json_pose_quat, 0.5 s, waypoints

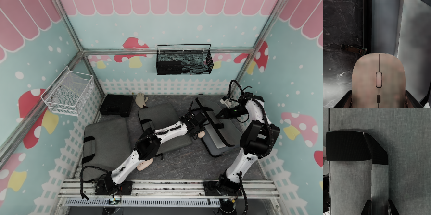R 389 -339 166, 24 55 -80, 27 -83 -49, 18. L 348 -215 69, 39 -44 -81, 28 -78 56, 58. Camera -124 34 883, 63 1 -77, 1 -100 0
{"right": {"position": [0.389, -0.339, 0.166], "rotation": [0.275, -0.943, -0.100, -0.158], "gripper": 0.018}, "left": {"position": [0.348, -0.215, 0.069], "rotation": [0.270, 0.930, 0.197, 0.153], "gripper": 0.058}}

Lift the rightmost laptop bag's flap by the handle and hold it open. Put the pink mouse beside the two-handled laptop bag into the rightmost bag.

{"right": {"gripper": 0.000}, "left": {"position": [0.347, -0.222, 0.082], "rotation": [0.281, 0.925, 0.195, 0.166], "gripper": 0.030}}
